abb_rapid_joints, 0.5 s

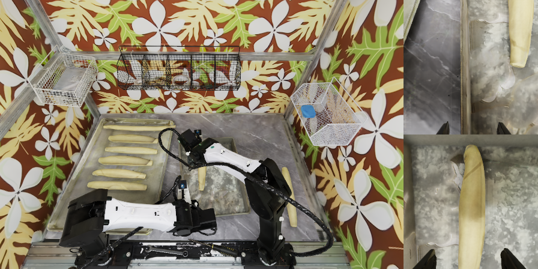R joints 41 108 83 -42 19 33, 361 -51 115, 48 -1 -88, 6 -100 5, 54. L joints -80 102 66 -50 -41 -86, 166 7 88, 65 7 -75, 11 -99 1, 43. Camera -118 -57 881, 63 0 -78, 0 -100 0
T_ROB_R: MoveAbsJ [41.5,108.0,83.4,-42.4,19.0,32.8], vmax, fine, tool0;
T_ROB_R: g_MoveTo 54.2;
T_ROB_L: MoveAbsJ [-80.1,102.3,66.1,-50.1,-41.2,-85.6], vmax, fine, tool0;
T_ROB_L: g_MoveTo 42.6;

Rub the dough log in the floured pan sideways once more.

T_ROB_R: MoveAbsJ [41.4,109.5,85.0,-43.5,20.8,34.2], vmax, fine, tool0;
T_ROB_R: g_MoveTo 52.7;
T_ROB_L: MoveAbsJ [-79.8,103.5,65.8,-50.0,-41.6,-87.1], vmax, fine, tool0;
T_ROB_L: g_MoveTo 41.8;
